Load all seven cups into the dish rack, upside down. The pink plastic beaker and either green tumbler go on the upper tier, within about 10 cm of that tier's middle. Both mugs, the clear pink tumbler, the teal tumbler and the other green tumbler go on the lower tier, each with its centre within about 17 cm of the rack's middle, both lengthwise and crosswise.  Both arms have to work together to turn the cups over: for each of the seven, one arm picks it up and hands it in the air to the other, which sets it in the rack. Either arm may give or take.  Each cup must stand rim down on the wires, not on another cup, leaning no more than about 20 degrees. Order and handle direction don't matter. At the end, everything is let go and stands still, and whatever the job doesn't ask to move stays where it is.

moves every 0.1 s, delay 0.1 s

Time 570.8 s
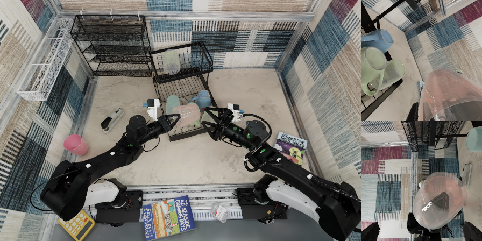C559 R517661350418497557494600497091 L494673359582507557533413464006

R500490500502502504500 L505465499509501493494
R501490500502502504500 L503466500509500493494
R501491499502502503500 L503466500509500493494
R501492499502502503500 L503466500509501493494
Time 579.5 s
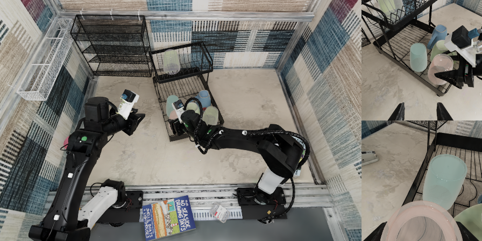C559 R489696371451549572583501556071 L456658353552552567579500439036

R501504499
hold
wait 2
R500507498501500500490
R500512498503500500490
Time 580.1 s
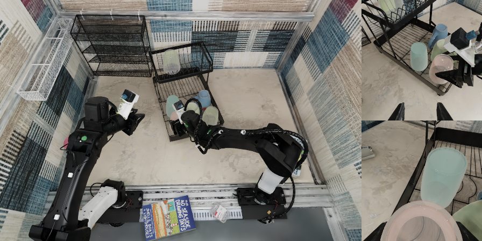C559 R490699371452550572583500556071 L456658353552553567579500439036

R500512498503501500490
R498509500503501501490
R496503501504501502490
R495500502504501503490
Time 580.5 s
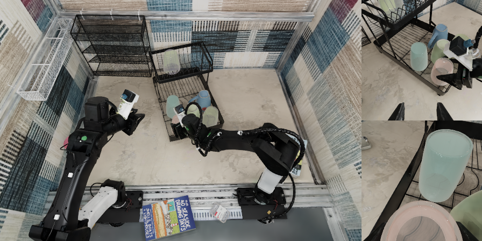C559 R491704370453551572583499556071 L456658353552553567579500439036

R496500501504501502490
R496501501503501502490
R497502500503501501490
R496502500
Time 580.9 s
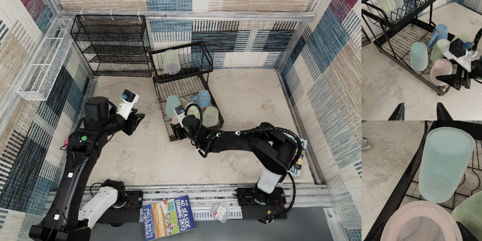C559 R491706371452550572583499556071 L456658353552553567579500439036

R497501500
R497500500
R497500499
R497500499
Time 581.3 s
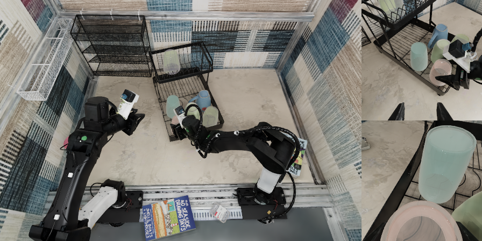C559 R490706371452549573583499555071 L456658353552553567579500439036

R497500499
R498500498501500501519
R498500498501500501519
R498500499501500501518
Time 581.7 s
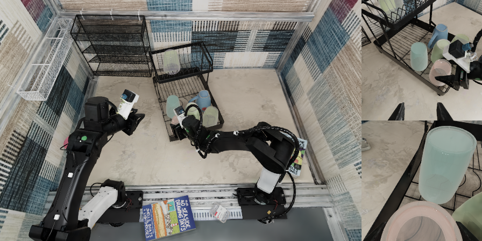C559 R490706371452548573583499555080 L456658353552553567579500439036

R499501499
R500503499
R501504499
R501504499
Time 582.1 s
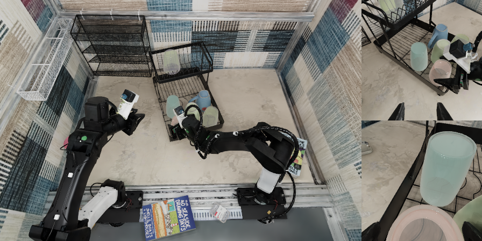C559 R489705371451546574583499555089 L456658353552553567579500439036

R501503499
R501502499
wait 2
R504495495 L490504499499499500500
R506489491 L480509498
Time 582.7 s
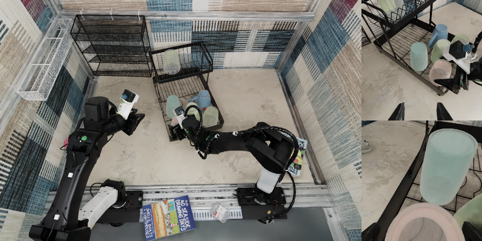C559 R490706371452547574583499555089 L455658353551553568580500440036

R511479486 L469516496495496500500
R514466484500500500500 L468523491492495500500
R513464487 L478524488491497500500
R518464487499499501500 L482526487488496500500
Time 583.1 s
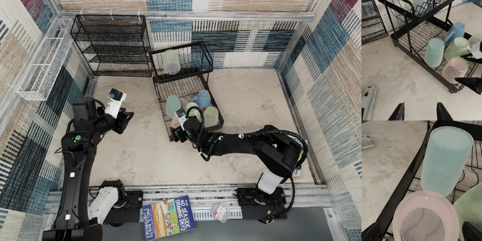C559 R492700366451548573583498556089 L442660355542554573587499450036

R525470485497498499500 L481527487486494500500
R524477486496498499500 L484525488487494499500
R529476489496497499500 L480525489486491500500
R533478492496496498500 L476525489486490500500
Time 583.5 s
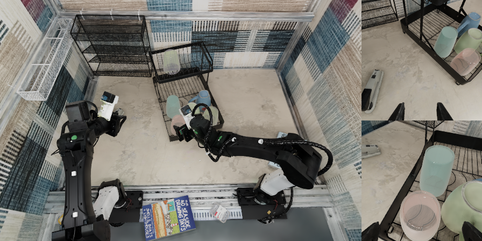C559 R498691362449548572581499558089 L435664353536561571591495458036

R532485494496497497500 L477523491487490500500
R533483494496496498500 L473523490487489501500
R534483493496495498500 L470523490487489501500
R530486492496495498500 L472521490488490502500
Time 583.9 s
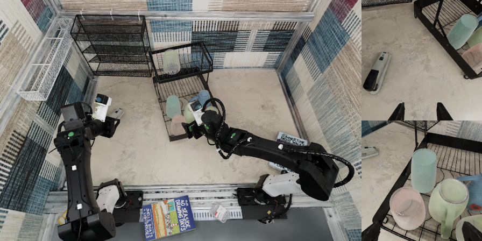C559 R507685362450550571581500558089 L427670352527568568595491470036

R532484492497496498500 L471522491488490502500
R531484491497495498500 L470522490489490502500
R529485491497495498500 L470521490489490502500
R531481492498495499500 L468524490489489502500
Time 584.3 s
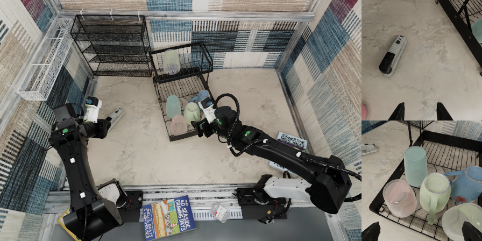C559 R517681361450552569581500559089 L416675351517575564598491485036

R530477490499495499500 L468525491489489501500
R527475490499495500500 L469525491489489501500
R529469490500496501500 L467527492489487501500
R531466489501496501500 L466527493489486502500
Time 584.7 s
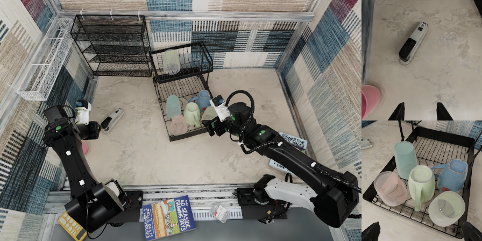C559 R528677360450554568581500559089 L405681350507581558600492500036

R526471489501496501500 L471523493490488502500
R525470486501495501500 L472522493490486501500
R524472486500495501500 L474519493490486501500
R523473486500495501500 L476517494491486501500
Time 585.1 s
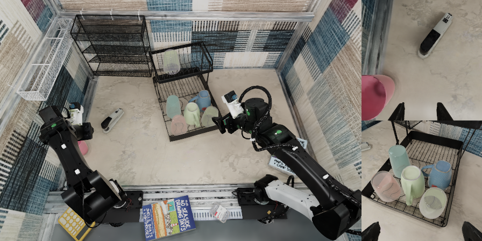C559 R537670358451554568581499559089 L395686349497586552599495513036

R520474486501495501500 L477513495493488501500
R513478485501494501500 L478508496495490501500
R510481486500495501500 L480505496496492501500
R508482488501495501500 L484504497496494500500
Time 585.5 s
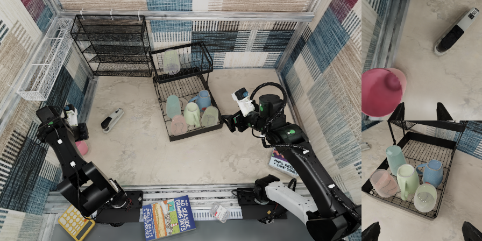C559 R545665356451555568581500559089 L386690348490589545597498526036

R507482489501496501500 L488505497497496500500
R505482490502496502500 L490505497497496499500
R504482490502497502500 L492505497497497499500
R505482490502497502500 L492504498497497499500
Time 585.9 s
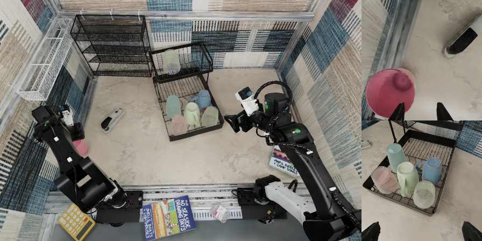C559 R547663356450556566580500560089 L383691348488589544596499529036

R506481491503497502500 L492504498497497500500
R504482492503497502500 L494504497497497500500
R501484492503497502500 L497504497
R499486492503497502500 L500503497
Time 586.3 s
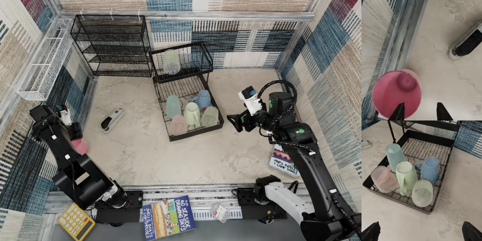C559 R549662355450556566580500560089 L380691348486590542595500531036

R499486493503498502500 L500503497
R499486493503498502500 L501503497
R500486494503498502500 L501503498
R500487495503498502500 L501503498
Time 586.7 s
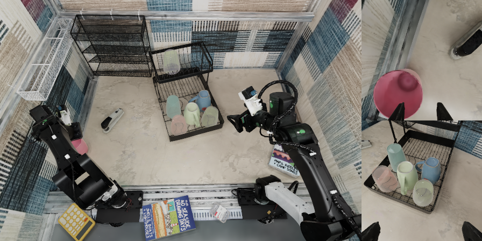C559 R549661354450555566580500561089 L380691348486590542595500532036

R499492497 L502502498
R499498498 L502502498
L502501498
L502501499
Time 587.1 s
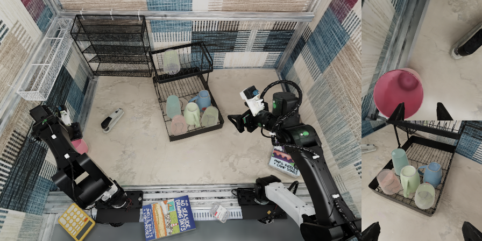C559 R548658353447553567578499562089 L380692348486590541595500532036

L502501499
hold
hold
hold
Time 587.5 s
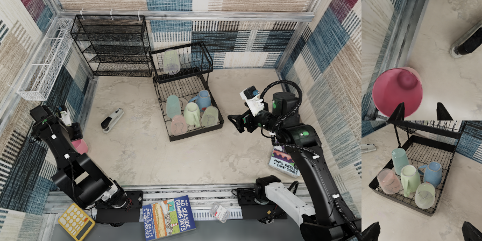C559 R548658353447553567578500562089 L380692348486591540595500532036

L500511501
L500523502
L500536502
L500544502
L498540504
L497533506503501502500
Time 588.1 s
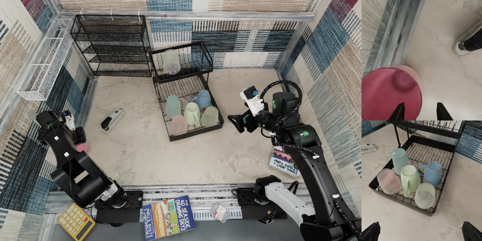C559 R548658353447553567578500562089 L381702347488592538594499533036

L496524506503501502500
L497518505503501502500
L498513505503501502500
L500511503
